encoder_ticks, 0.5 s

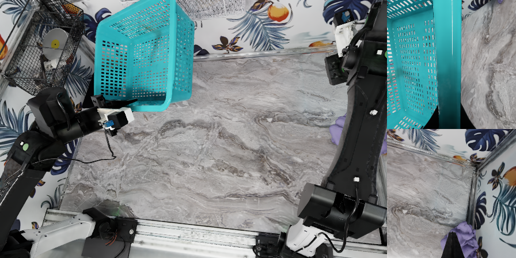R joints -16 103 119 -67 -8 -28, 440 -412 303, 63 -4 -78, 18 -97 19, 0. L joints -23 68 77 -36 20 66, 311 111 354, 64 -64 -43, -65 -15 -75, 11. Camera 12 -210 843, 41 26 -88, 11 -97 -24
1861,3222,3399,1287,1954,1726,0,1783,2818,2921,1642,2280,2795,11

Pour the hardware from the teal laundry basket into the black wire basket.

1861,3222,3399,1287,1954,1726,0,1666,2877,2874,1646,2181,2793,0
